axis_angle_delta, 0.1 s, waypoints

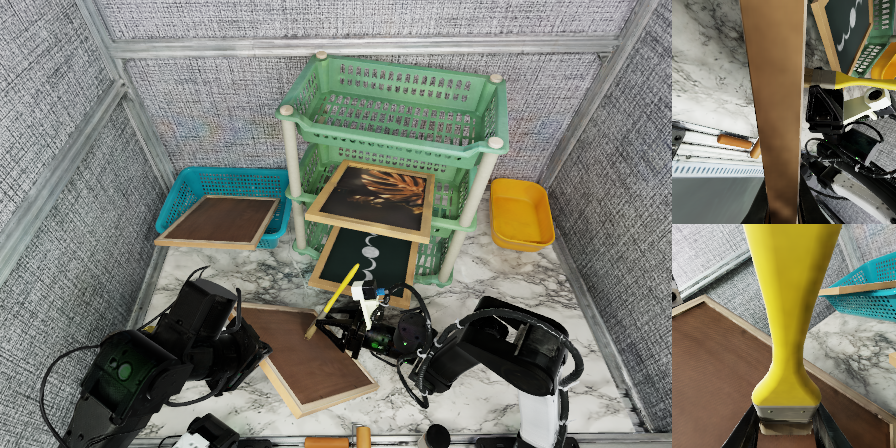R 233 97 152, 33 94 6, 81 -25 -53, 37. L 119 198 260, 35 -44 -83, 52 -64 56, 14. Camera -127 70 893, 64 0 -77, -1 -100 -1

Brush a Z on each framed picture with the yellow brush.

right position: 4.8 1.2 -3.8; rotation: -0.39 0.10 -0.91 7.9; gripper: 0.0
left position: -0.1 0.0 0.0; rotation: 0.30 0.72 -0.62 0.6; gripper: 0.1
